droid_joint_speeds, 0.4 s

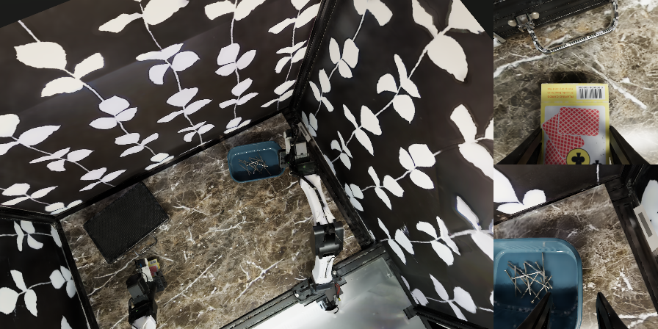R joints -18 120 102 -38 -8 5, 522 -453 119, 56 -5 -83, -32 -94 -16, 42. L joints -5 93 46 -12 3 6, 361 259 29, 48 -10 -87, -20 -98 0, 66. Camera 266 -115 1415, 22 -13 -97, -49 -87 1

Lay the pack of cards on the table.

[0.00, -0.01, -0.01, 0.01, 0.00, 0.00, 0.56, 0.00, 0.00, 0.00, 0.00, 0.00, 0.00, 0.41]
